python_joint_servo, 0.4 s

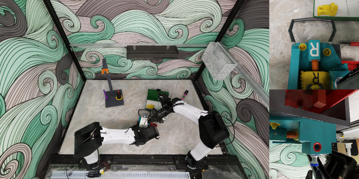R joints 27 98 63 -47 -54 102, 224 -40 125, -27 77 -58, -94 -33 0, 5. L joints -72 96 55 -23 -41 -53, 215 -7 89, 74 -12 -67, -17 -99 0, 10. Camera -123 49 879, 64 1 -77, 0 -100 0
right.servo_j([0.466, 1.702, 1.105, -0.814, -0.949, 1.783])
right.gripper.move(0.005)
left.servo_j([-1.254, 1.677, 0.962, -0.394, -0.722, -0.919])
left.gripper.move(0.010)

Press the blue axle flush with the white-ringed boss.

right.servo_j([0.466, 1.705, 1.093, -0.802, -0.947, 1.780])
left.servo_j([-1.244, 1.670, 0.954, -0.383, -0.718, -0.908])
left.gripper.move(0.000)
